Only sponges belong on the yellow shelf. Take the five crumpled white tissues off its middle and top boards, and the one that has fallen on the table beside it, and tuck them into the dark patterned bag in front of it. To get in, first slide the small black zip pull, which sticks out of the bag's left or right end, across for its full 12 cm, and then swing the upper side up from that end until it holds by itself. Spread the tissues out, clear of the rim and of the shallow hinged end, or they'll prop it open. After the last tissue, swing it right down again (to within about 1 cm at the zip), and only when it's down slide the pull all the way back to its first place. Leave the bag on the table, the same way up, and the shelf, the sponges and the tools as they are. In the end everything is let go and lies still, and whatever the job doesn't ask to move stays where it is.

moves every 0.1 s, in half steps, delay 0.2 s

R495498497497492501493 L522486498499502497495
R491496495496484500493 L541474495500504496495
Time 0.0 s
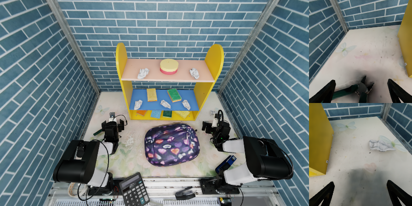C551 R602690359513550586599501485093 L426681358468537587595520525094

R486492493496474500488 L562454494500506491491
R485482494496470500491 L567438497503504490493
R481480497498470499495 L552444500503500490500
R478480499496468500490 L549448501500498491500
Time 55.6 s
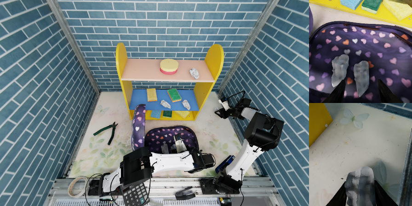C551 R625690386467572561589502546046 L533680310485574566596496527059

R501504498 L479496498502500513500
R499504497 L486498501502500508500
R498504499 L494500503
R498504499 L498502504
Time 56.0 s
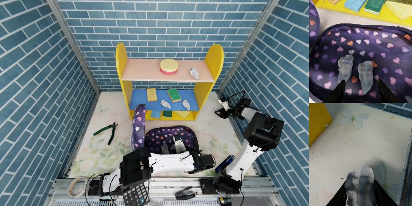C551 R625690386467572561589502546046 L530678309481573565596501527059

R499504497
R501504498
R501504498
R498504499 L499504502
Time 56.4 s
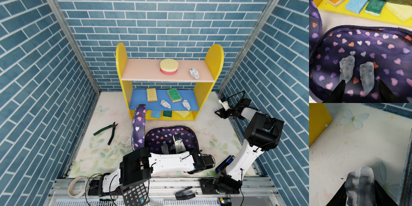C551 R625690386467572561589502546046 L530678309481572566596501527059

R498504499 L500504500
R498504499 L500504500
R501504498 L500504500
R501504498 L500504500
R499504497 L500504500
R498504499 L500504500
L497504501
R499504497
hold
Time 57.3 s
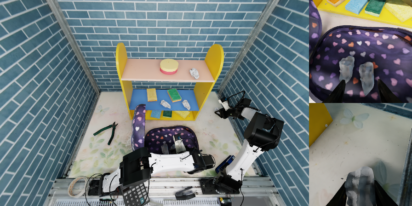C551 R625691386467572561589502546046 L530678309481572566596501527059

hold
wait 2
R481494481 L495476502502504501495
R462486462498502499500 L489452503502508501495
R444474443500504500500 L483432507504512502493
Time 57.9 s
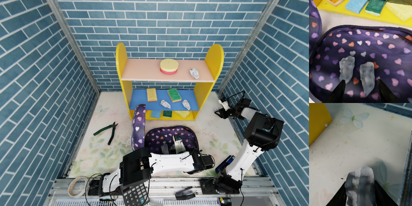C551 R624692385466572561589502546046 L530679309481572566596501527057

R441444449507506495500 L477420508505514503493
R445426459513506489500 L473422508506514506493
R467438480513506489500 L478448507504512509493
R469452477510508490500 L475448509503512511493
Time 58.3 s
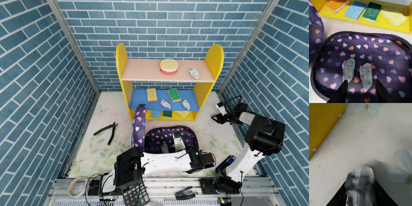C551 R613691373464574557589508546046 L529667309487572569598497522047

R465462468506510492500 L474440511505514512493
R451462451504510493500 L470424514506514510493
R464456470506508492500 L473432513505512507493
R466454475509510491500 L474426515506512506493
